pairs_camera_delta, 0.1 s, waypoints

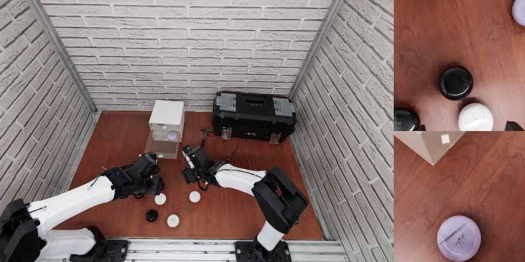R -22 174 903, -37 11 92, 81 -44 38, 72. L -181 220 822, 18 25 95, 97 12 -21, 60. Camera 884, 1 -63 -78

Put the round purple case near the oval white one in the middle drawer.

R: position x=+0 y=-1 z=-1 rotation rx=+0.4 ry=-0.6 rz=+0.0 grip=+1 | L: position x=-11 y=+17 z=-7 rotation rx=-0.4 ry=-1.6 rz=-0.2 grip=-1
